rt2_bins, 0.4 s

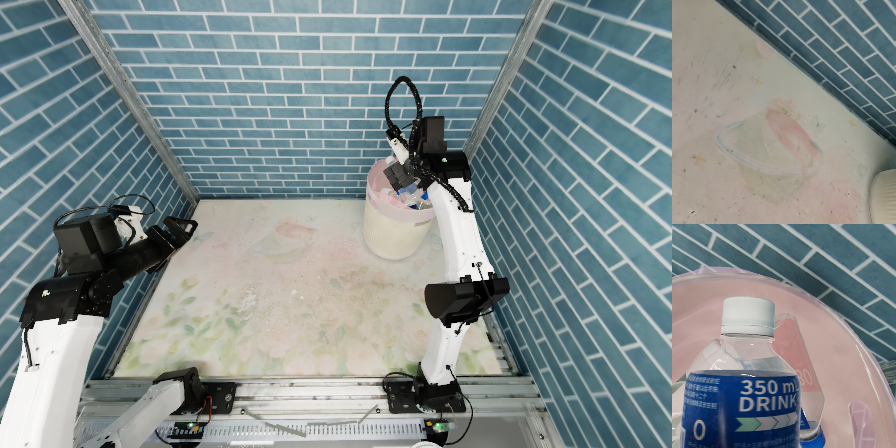R 516 -271 367, 80 -5 -60, 30 -82 48, 93. L 298 306 326, 84 -15 -52, 25 -74 62, 94. Camera -55 -60 797, 64 -1 -77, -1 -100 1

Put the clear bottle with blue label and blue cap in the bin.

0 126 128 128 127 129 128 0 128 128 128 128 128 128 2
